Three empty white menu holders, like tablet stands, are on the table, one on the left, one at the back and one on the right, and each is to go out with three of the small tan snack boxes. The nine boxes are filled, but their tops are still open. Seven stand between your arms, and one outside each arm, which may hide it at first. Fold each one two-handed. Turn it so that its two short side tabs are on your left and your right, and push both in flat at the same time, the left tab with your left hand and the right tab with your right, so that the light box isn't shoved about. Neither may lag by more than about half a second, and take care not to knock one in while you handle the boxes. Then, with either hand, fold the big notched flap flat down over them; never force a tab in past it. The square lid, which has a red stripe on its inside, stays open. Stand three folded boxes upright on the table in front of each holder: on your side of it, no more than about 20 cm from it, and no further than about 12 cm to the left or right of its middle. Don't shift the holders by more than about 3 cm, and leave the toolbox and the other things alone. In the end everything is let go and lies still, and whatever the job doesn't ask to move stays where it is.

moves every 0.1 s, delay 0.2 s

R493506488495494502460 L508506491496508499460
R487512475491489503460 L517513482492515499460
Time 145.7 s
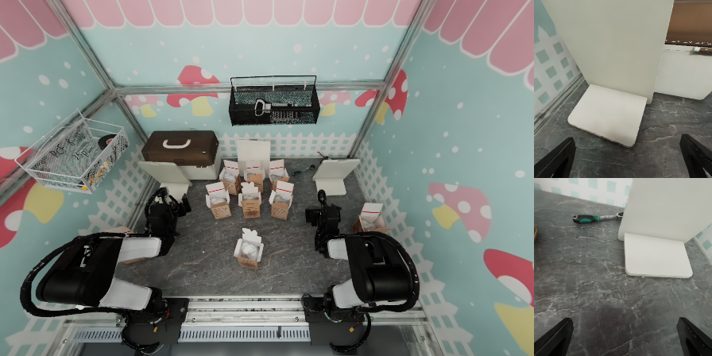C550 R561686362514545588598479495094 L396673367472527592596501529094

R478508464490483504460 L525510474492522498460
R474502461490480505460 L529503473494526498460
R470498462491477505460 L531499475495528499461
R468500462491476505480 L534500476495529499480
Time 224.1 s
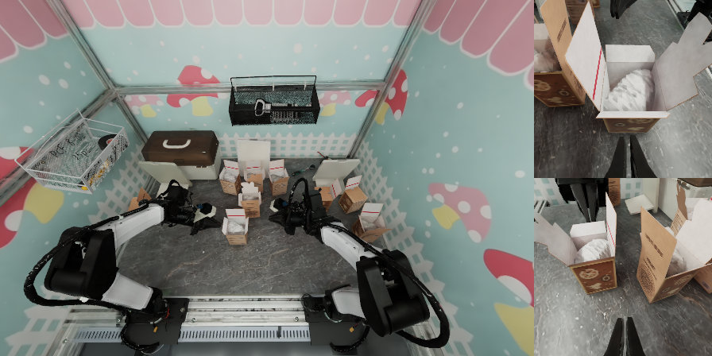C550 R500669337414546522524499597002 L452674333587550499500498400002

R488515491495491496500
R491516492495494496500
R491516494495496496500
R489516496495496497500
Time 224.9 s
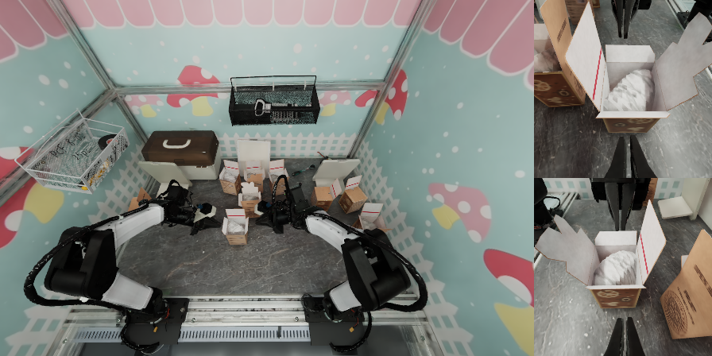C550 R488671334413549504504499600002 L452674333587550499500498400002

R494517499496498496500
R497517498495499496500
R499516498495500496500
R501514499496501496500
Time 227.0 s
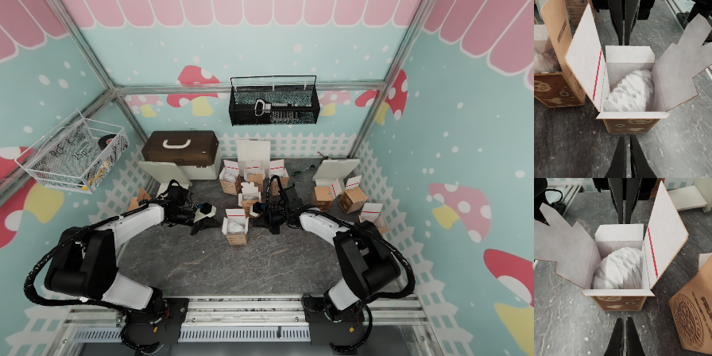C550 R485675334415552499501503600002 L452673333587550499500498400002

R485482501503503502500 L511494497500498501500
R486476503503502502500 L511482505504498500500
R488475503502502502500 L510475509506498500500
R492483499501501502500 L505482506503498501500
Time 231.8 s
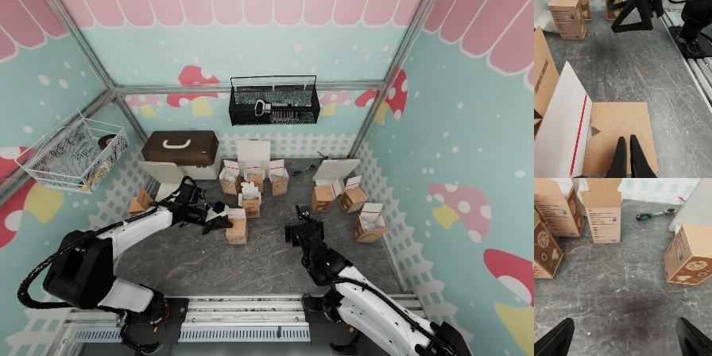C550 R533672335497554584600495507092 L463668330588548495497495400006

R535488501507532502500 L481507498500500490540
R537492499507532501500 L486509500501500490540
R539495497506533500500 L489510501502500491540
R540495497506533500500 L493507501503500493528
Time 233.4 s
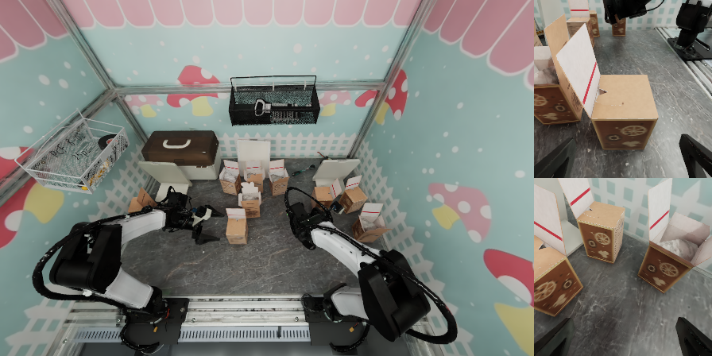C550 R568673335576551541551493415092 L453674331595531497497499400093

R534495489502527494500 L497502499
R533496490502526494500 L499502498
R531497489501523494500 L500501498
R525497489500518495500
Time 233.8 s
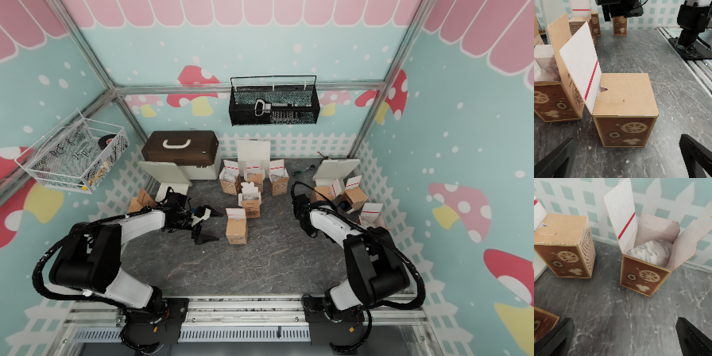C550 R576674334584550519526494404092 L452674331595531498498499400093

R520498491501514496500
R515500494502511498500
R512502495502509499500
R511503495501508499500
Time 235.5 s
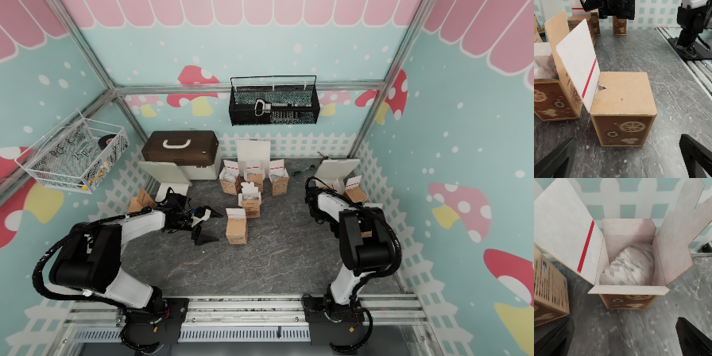C550 R587678334585553495494500400092 L452675331595531498499498400093

R502498499
R501498500
R501498500
hold
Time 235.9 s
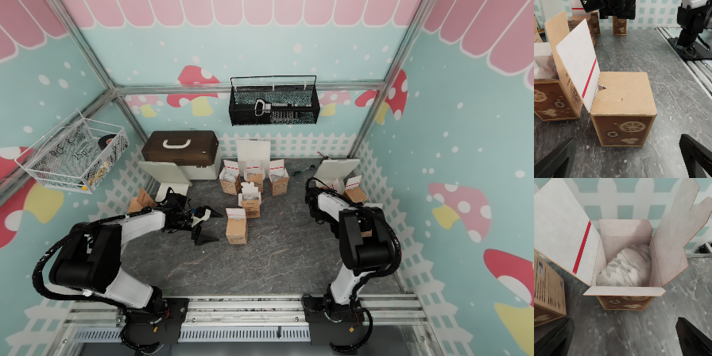C550 R588677333585552494494499400092 L452675331595531498499498400093

hold
hold
hold
hold
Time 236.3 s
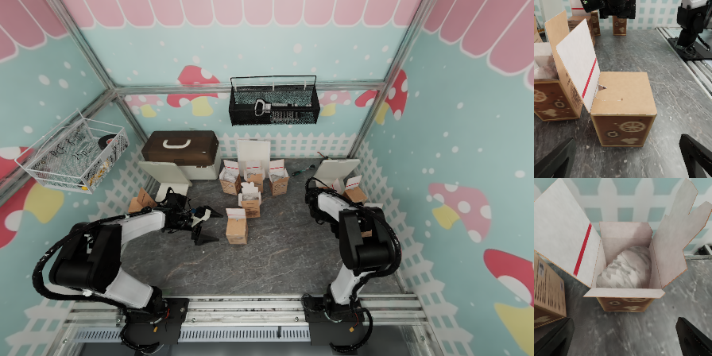C550 R588677333586551494494499400092 L452675331595531498499498400093

R509509506503496499500 L511506507502499500500
R519518511506491498500 L523513514505499501500
R527523507505492498500 L531520512504500501500
R528518507506493498500 L534525511503499502500
R523509511506495499500 L527527509500498502500
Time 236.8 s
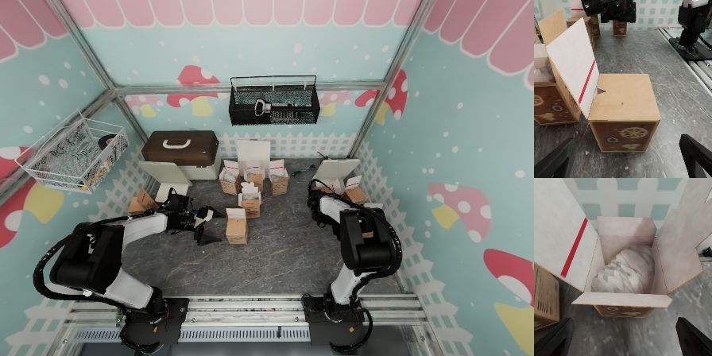C550 R592682332586550495496498400092 L456676331595530498497500400093

R519507509505495499500 L522525507499497502500
R513503507504496500494 L514517508500497502494
R508500505504497500494 L509514506500497502494
R503498507503498501488 L504508506500498502488
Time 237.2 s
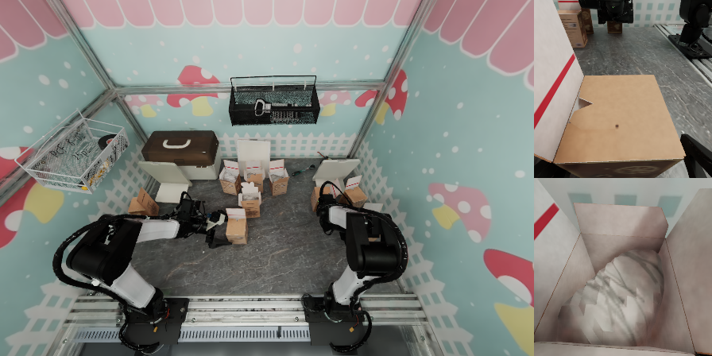C550 R599688331587550497498498400091 L465682330595530495495498400092

R500498507502498502491 L501507505499498501491
R500498505502499502489 L500507505499499501489
R500498505502499502493 L500508505500499501494
R500498505502499502493 L501508504500499502493
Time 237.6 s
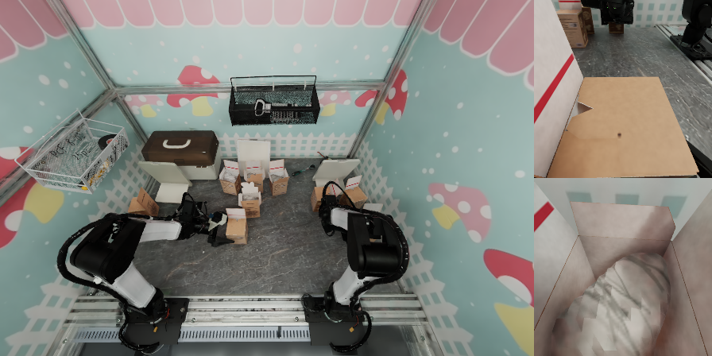C550 R601688331587550498499498400077 L466683330595530495496498400078

R500499505502499502500 L501508504499499502495
R500499505502499502491 L501508504499499502491
R499499505502499502493 L500507504499499502493
R499499504502499502493 L500507503499499502494
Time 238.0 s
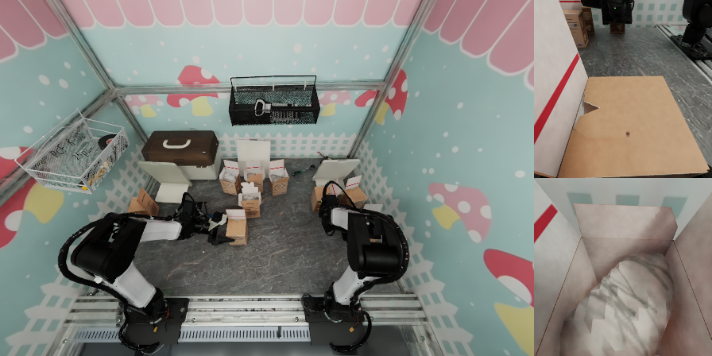C550 R601688331587550498499497400070 L466683330595529495496498400070

R499499504502499502493 L500507503499498502494
R499500503 L499507502500498503504
R498499500500499501490 L498506500498498503500
R498498498498500501490 L498506497496498504500
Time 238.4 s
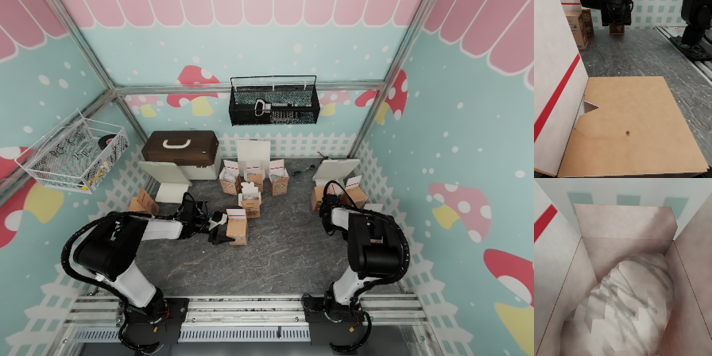C550 R601688331586551498500497400070 L466683331596528495495498400069

R499488500499500500490 L499495500497498503500
R499479503500500500504 L499484503498498503500
R500476502502500499500 L499480503500498503500
R501476500502500498490 L499479501
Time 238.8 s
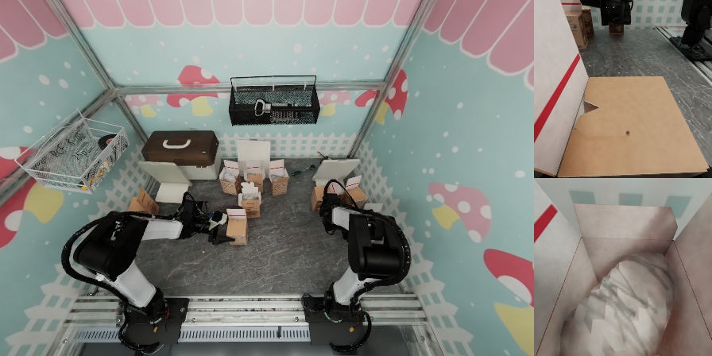C550 R601687332585553499500497400070 L466683331596529495495498400069

R501485497 L500480499
R501491496499500497490 L501481499503501498500
R501495497499501497504 L502482500504502497500
R502495498499501497500 L502482501505502496500
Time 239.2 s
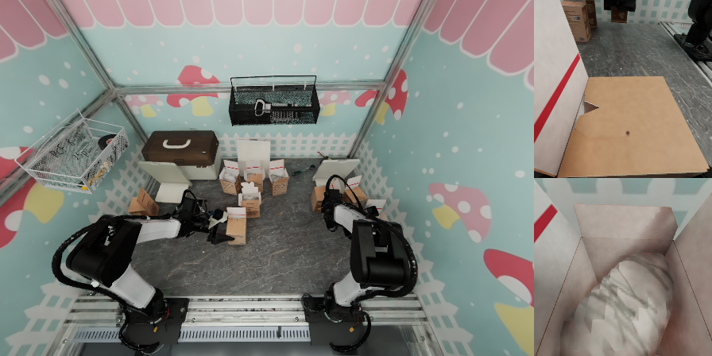C550 R600682333584554501501500400070 L466682331594534497499494400069

R502495498499501497490 L502482501505502496500
R502494499500501497490 L502482501505502496500
R502495499500501497490 L502483501505502496500
R502495499501501497504 L502486501504502497500
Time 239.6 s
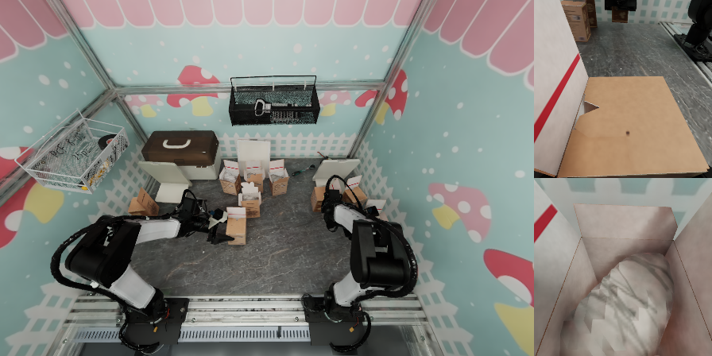C550 R600682332584554500501498400070 L466681331594534497499494400069

R502495499501501497500 L502491500502502497500
R501496500501501497490 L501495498
R501496500 L501498498
R501497500
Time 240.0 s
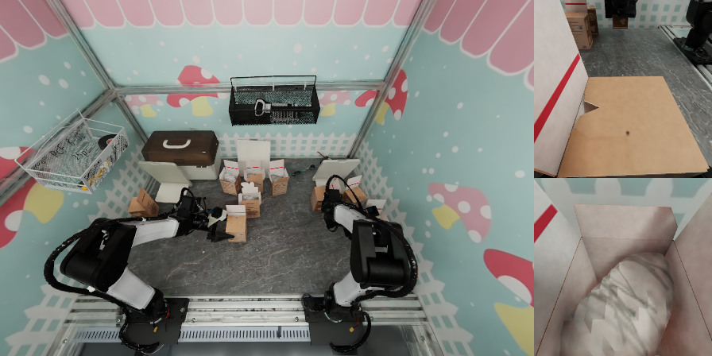C550 R601681332585553500501498400070 L466678332595532497498497400069

R501499500500500499504
hold
R499500500500500500490
hold
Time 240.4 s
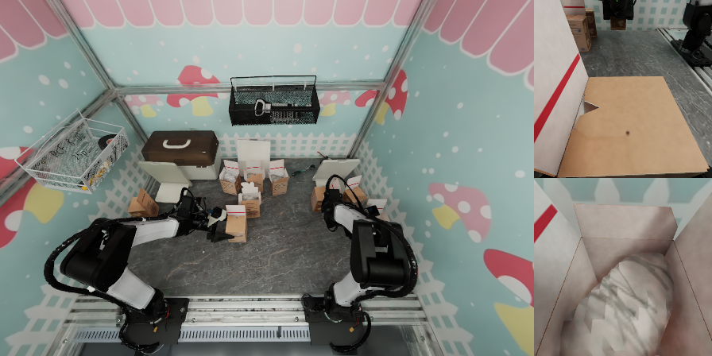C550 R601680332586551499500499400070 L466677331595531496497497400069

hold
R497503505501493501504 L492501503500495500500
R494506510502487501500 L484500505500490500500
R486505509502479502490 L474500507500486500500
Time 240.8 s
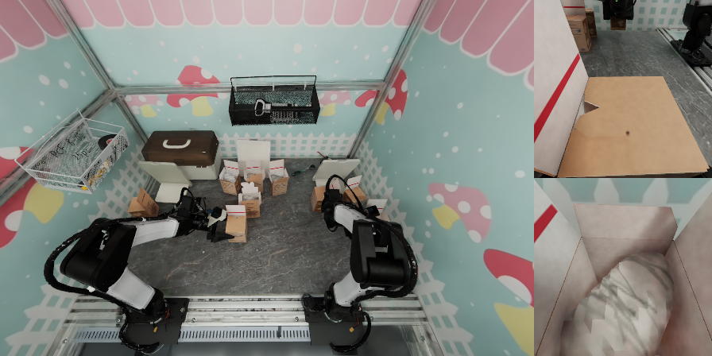C550 R601680332586551499500499400070 L466677331595531496497497400069

R479504510501474502490 L467500512500483501500
R473503511501470503490 L463501516500482502500
R470503512501469503504 L462503517499482502500
R467504512500468503500 L461505516498482502500
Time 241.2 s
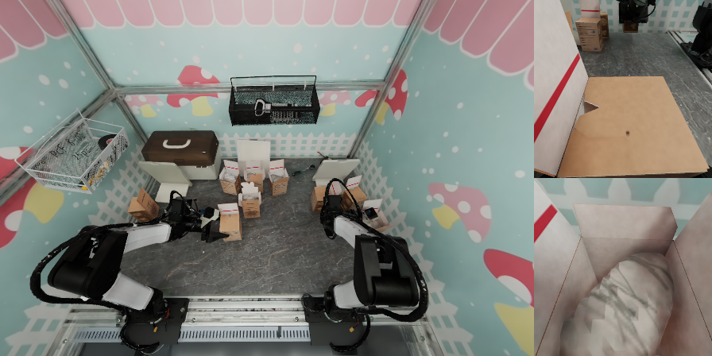C550 R598680331585550514516500401069 L459676333595529507508499400069

R464504512500468503490 L460507516497482502500
R462504512500467503490 L460507516498482502500
R461504512500467503490 L460506516498482502500
R459504511500467503504 L460506515498482502500
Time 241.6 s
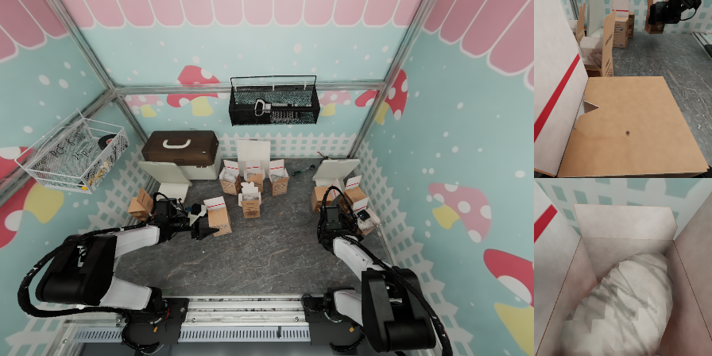C550 R589680331578550537543500410070 L447675339593529524525499403069

R457503511500467503500 L460506516498482502500
R456503510501466503490 L460506516498481502500
R455503509501466502490 L459507516497481502500
R454504507500466502490 L458507516497481502500
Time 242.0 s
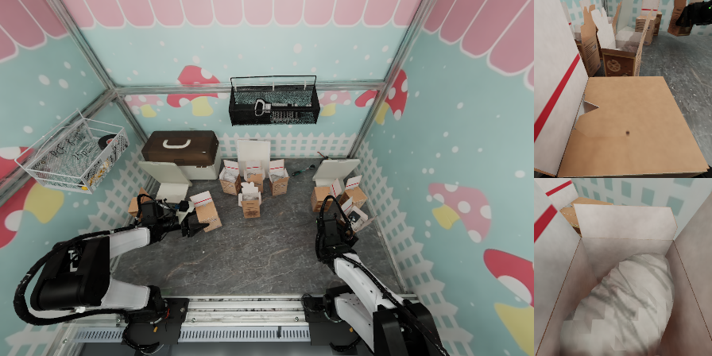C550 R579679332564551557566501425070 L435675344587529539541500409069

R452504507500465502504 L457506518498481502500
R451504505499465502500 L456505520499481502500
R451507502498464502490 L456505522499481502500
R450506502498464502490 L454505523499480502500
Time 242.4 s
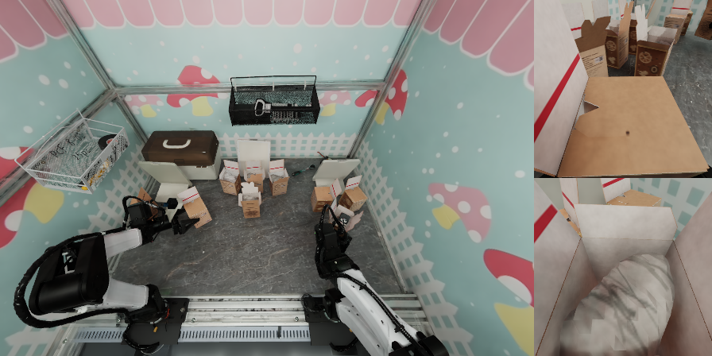C550 R568679332545550573585501447069 L422675349579529554556500417069

R449505501499464502490 L453505524499479502500
R447503501500463502504 L458509520499480501500
R446501500501463502500 L464514514498482500500
R445498500503463502490 L475518509498486500500
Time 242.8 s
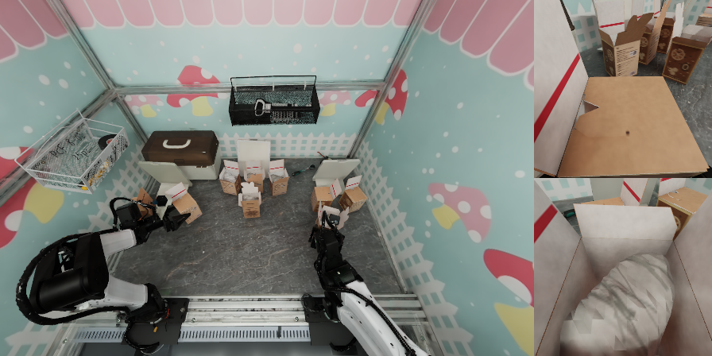C550 R557679332523551583596502472069 L410675354569529567569501428069

R444495500504462502490 L483521504497490500500
R444493500505462503504 L490523502497493500500
R445489500507462503500 L491523502497494501500
R445485500509461504490 L492524501497494501500
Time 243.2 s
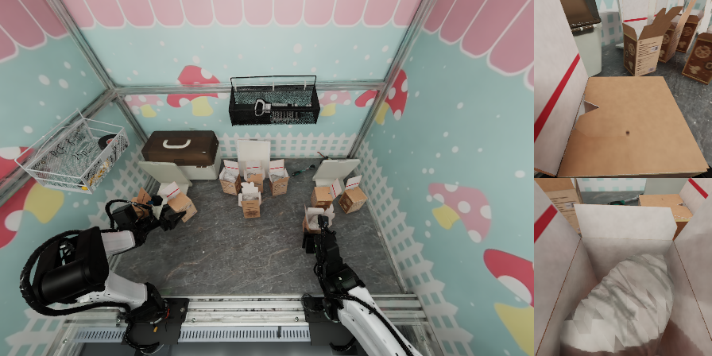C550 R546680331499552585600501500069 L405677356562529573576500435069

R445482500510461504490 L493524500497495500500
R444476500511461505490 L493520500497495500500
R445472501512462505504 L493517500497495500500
R446469500513462505500 L494515499497495500525
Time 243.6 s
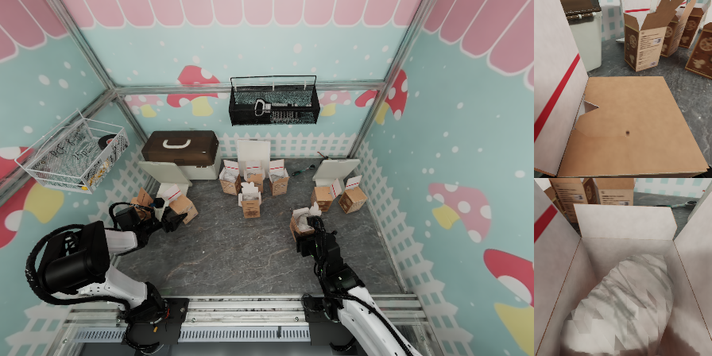C550 R534679330474551582596502529069 L405682356562529573576499435069

R446465500514462506490 L495517497495495500525
R446466499515462506490 L497517492492497498516
R446470496514461506504 L500516488490498497500
R447472494513461506500 L496508480490500496500
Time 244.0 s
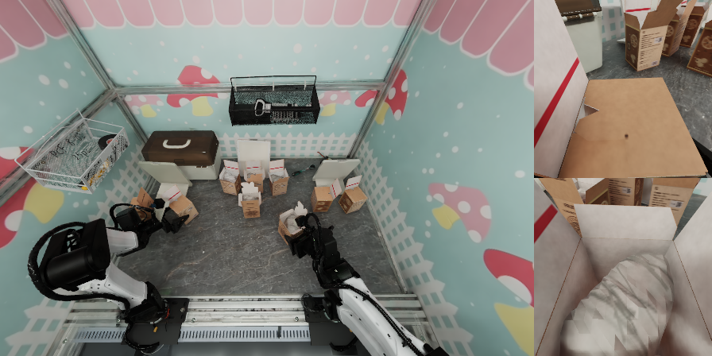C550 R523680329453553571584503554069 L404682357562528573576501435093

R446473492512460507490 L492497475492501496500
R448474491512461508490 L485487471494501497500
R449476488511460508490 L484484469494501497500
R451480485509460508504 L491484468493504497500
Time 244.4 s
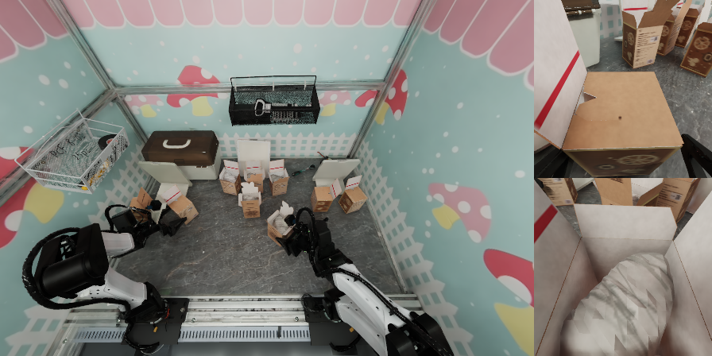C550 R513680329436553555567503574069 L402681352563529572576497435093

R453483482506460508500 L499486466492506497500
R455485481505461508490 L515488470491510498460
R458488479504461509490 L527489473491511499460
R461490479503462509504 L536493476490512500460
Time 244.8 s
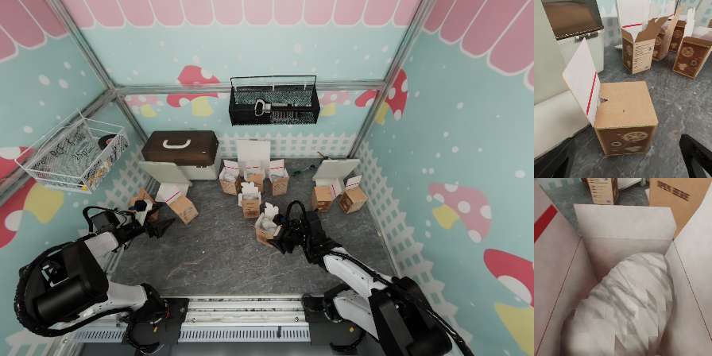C550 R502679327423553535543504590069 L397670346564529571574501433084

R464491478502462510500 L540495479490512501460
R468490482503466510490 L540498483490511501461
R473491485503469511490 L538501485489510502480
R482498483502476511504 L538508485489510503500
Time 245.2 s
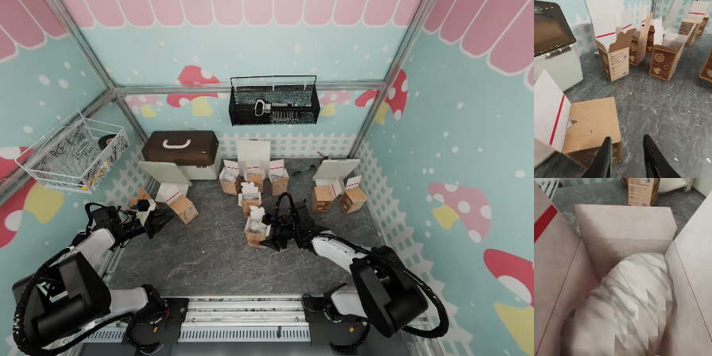C550 R492680326416553513517504598069 L407664341573531561564502423018

R488506481501482510500 L538513486489510504500
R492509479499486510490 L537519486490510505500
R493510480499488510490 L537525485490509505500
R493508481498489510504 L536529485490509506500
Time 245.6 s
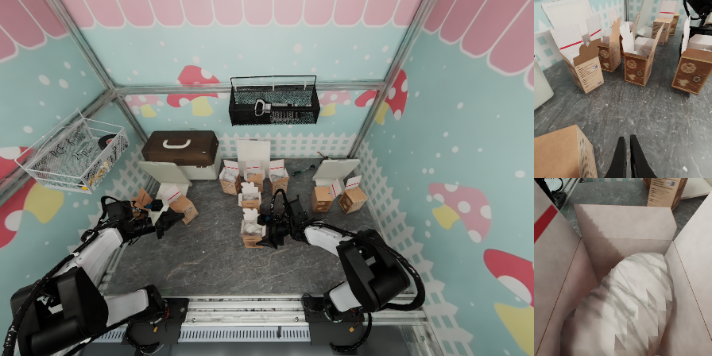C550 R489682326415553502503502600069 L420661337581533548550503414002

R492505483498490510500 L535529487490509506500
R492501484499490511490 L534527490491509507500
R492501484498490510490 L534529490491508507500
R494502482497490509524 L534527492492508507500
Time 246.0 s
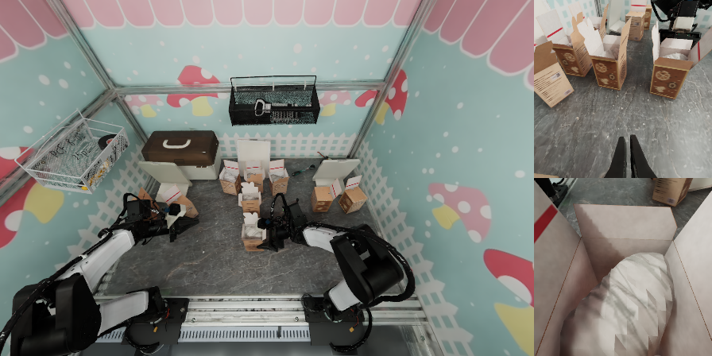C550 R489687325415553500502502600069 L434665333587537533535503406002

R495503481495491508525 L534523495493508508500
R498499478493491507517 L535517499495508508500
R501495476492491507500 L536512501497508508500
R510485479493491507500 L535510503498507508500
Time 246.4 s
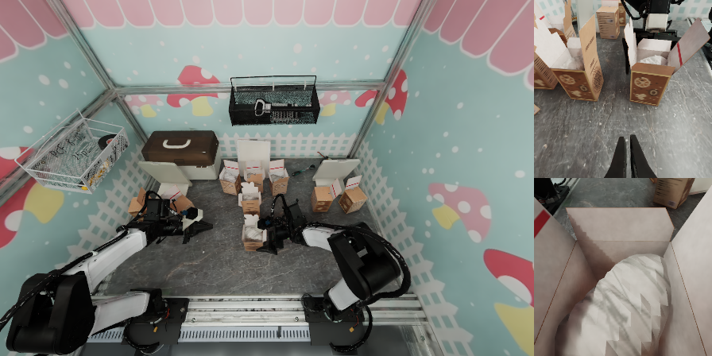C550 R489688325414551500501501600092 L448668328589541518519502402002

R518474483495491508500 L534511502498506507500
R514473487497491509500 L521514504497502507500
R513473489498492510500 L514515504496499506500
R512479485496492510500 L510515505496498506500
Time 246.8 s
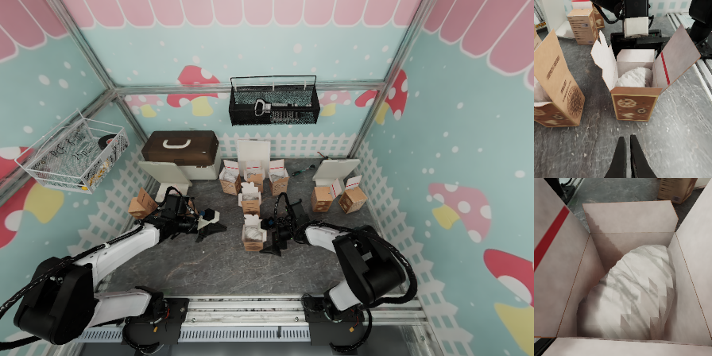C550 R493685324415552498500504600092 L460668326590544506504504400002

R514479486496494510500 L511514504496499506500
R510479488497494510500 L508514504497498505500
R505478489498494510500 L505514504497497505500
R502480490498495509500 L503515503496497506500
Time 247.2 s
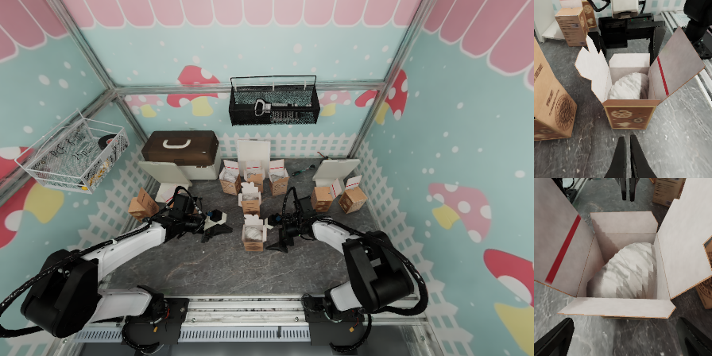C550 R499681325415552498500504600092 L465669325589545502501503400002

R502481492498496509500 L503517501495498506500
R501481493499497509500 L502517501495497506500
R499483493499496509500 L501515502496497506500
R498486493499497507460 L502515502496497506500
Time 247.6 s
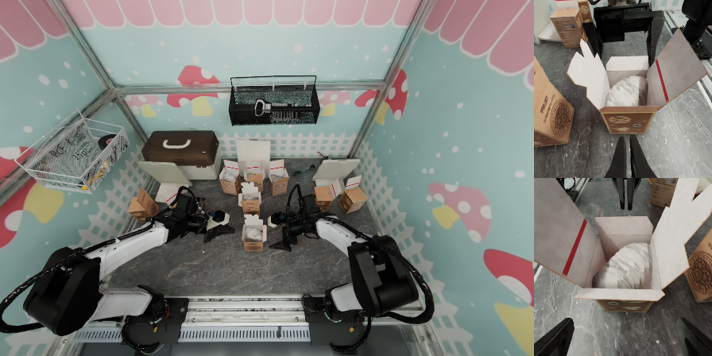C550 R501678325415553498500503600092 L467669324589545500499503400002

R498487495500498504460 L503516501495498506500
R499488497501499502460 L504516500495498506500
R499489497500499503460 L502515501496498506500
R497491495499498505461 L500514503496497505500
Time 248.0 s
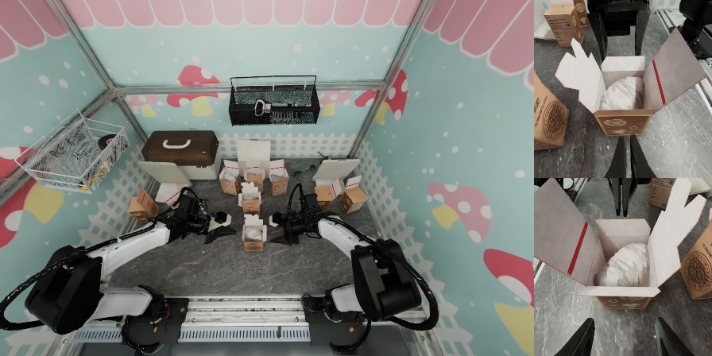C550 R503677325416554500501502600049 L468670323589546498497501400002

R496494493497497506480 L498514505497496505500
R495493493497497507500 L498513505497496505500
R495493493497497507500 L498513505497496505500
R495493494498497507500 L498514504497496505500
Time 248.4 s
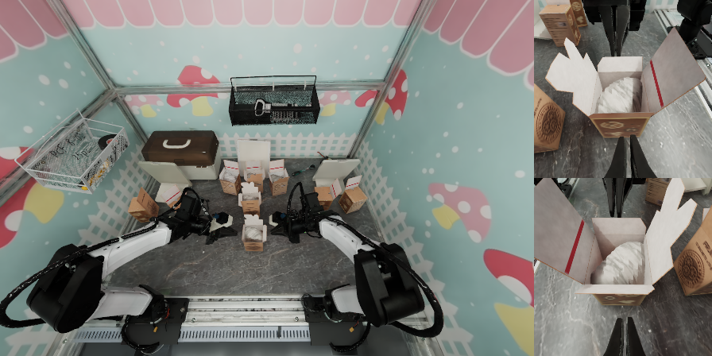C550 R503676326417556502503500600002 L469670323589546497497501400002

R495493494498497507500 L498512503497497505500
R495493494498497507500 L498508502498498503500
R495494495498497506500 L499504501
R497496496498498505500
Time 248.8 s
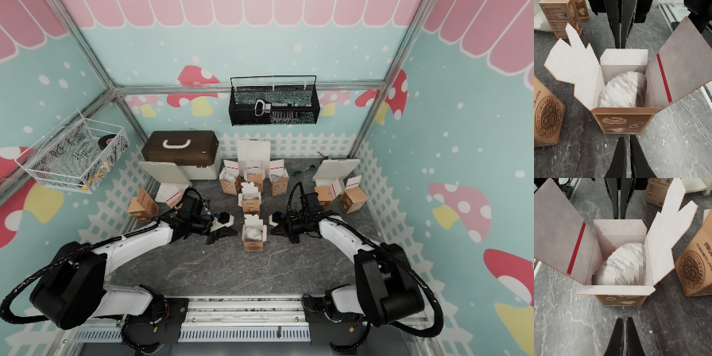C550 R503676325417555501502501600002 L469673324587549499499499400002

R498498497499499503500
hold
R500502499
R500503499
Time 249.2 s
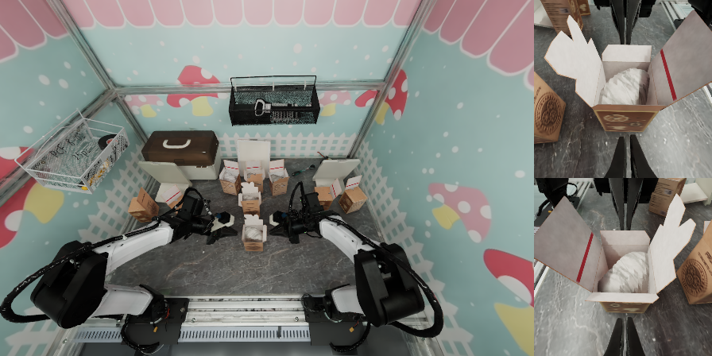C550 R502674324414551499500502600002 L469673324587550499500499400002

R500503500
R500502500
hold
hold
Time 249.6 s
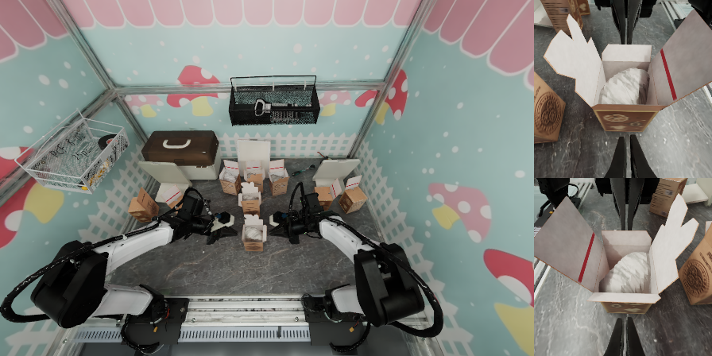C550 R502674324414551499500502600002 L469673324587550499500498400002

R497505500500503498500 L505498501500502500500
R493509500500506498500 L509497503501504500500
R489501503501505498500 L513494503500503500500
R486488509505504499500 L512493502
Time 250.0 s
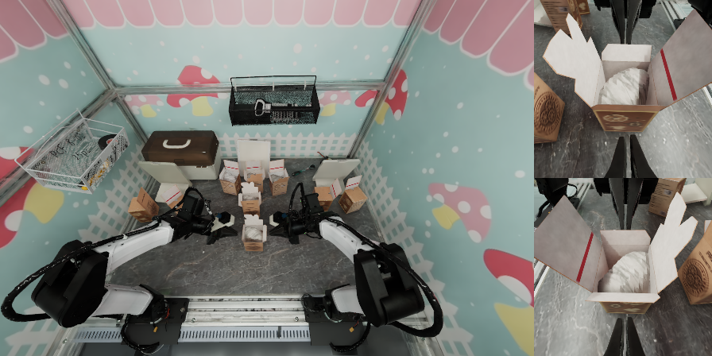C550 R502675324414551500501503600002 L469673324586550498500498400002

R486478513507503500500 L511490498
R487474513507502500500 L509489498
R491479509504501500500 L506493499
R496487505501501499500 L503497500
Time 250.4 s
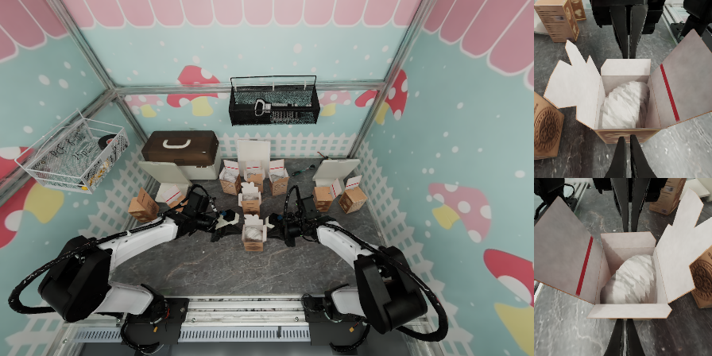C550 R498675323414551501503504600002 L474671324587550496496498400002

R499494502 L500498501
R499495501 L500498501
R493490508503502500500 L507494506503499499500
R487486513505503500500 L514491510505498498500
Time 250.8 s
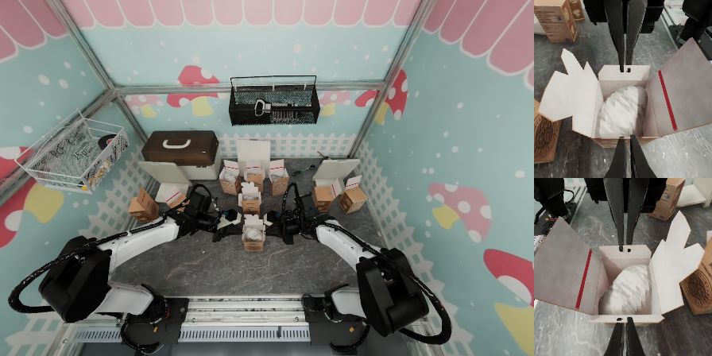C550 R497672324414551501504504600002 L475670324586550495496496400002

R482487513506502500500 L519491510505498498500
R479489513506502500500 L520492509505499498500
R484499508504501500500 L514501505504499499500
R490509505 L508508502503499499500
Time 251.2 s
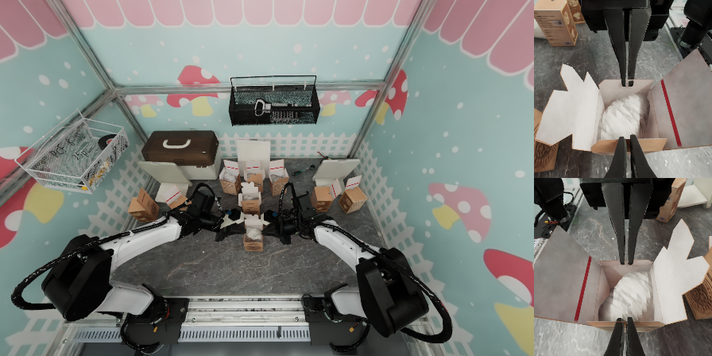C550 R494671324414551501504504600002 L478669324586550495496497400002

R497520501500502498500 L502520498500499501500
R501528497497501496500 L497530493497499502500
R500508499498501496500 L496513495497499502500
R501492500498500496500 L497491497
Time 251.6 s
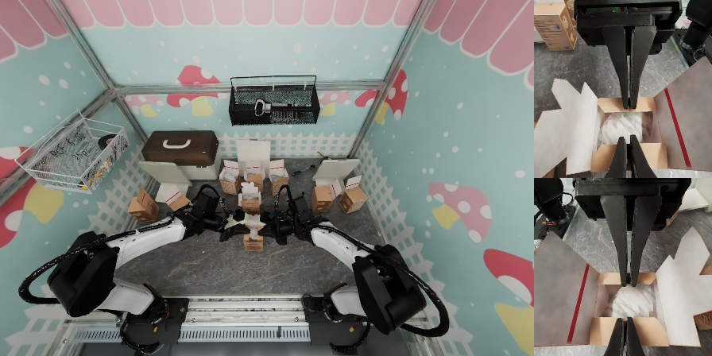C550 R491673324413550501503503600002 L481671324587549495495499400002

R509486498498500496500 L489486497498500502500
R515480497500498498500 L482480498500501500500
R522483500502498500500 L476483497
R527488503501498501500 L472489495501501498500
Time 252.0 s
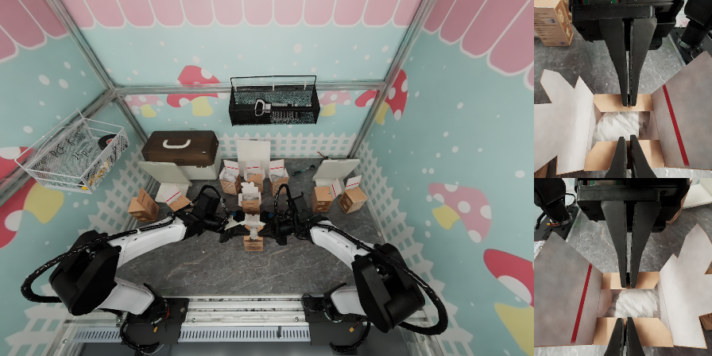C550 R491672323414551499503506600002 L481671323586551494495496400002

R525490515501498501500 L473493493500502498540
R520488525502498501500 L473496491500502498540
R509489535503499501500 L475493497501501497540
R501491538504500500500 L476489502503500495540
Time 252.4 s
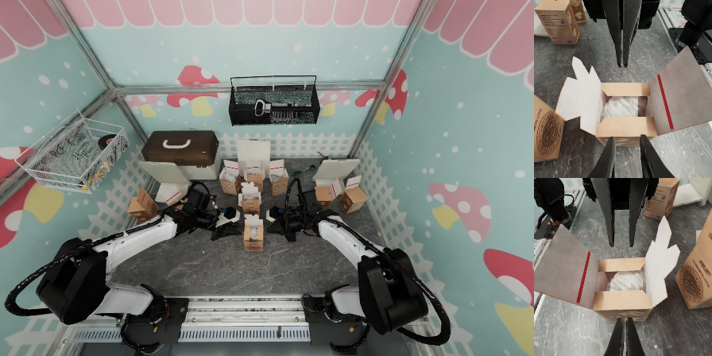C550 R500669327414551501505507600002 L473668325586550495497496400031

R488493535505500500500 L481489513504498494540
R478492535506501499500 L486489522506497493524
R468496520504501499500 L491491526506496492509
R461500505502501498500 L494494529505495492500
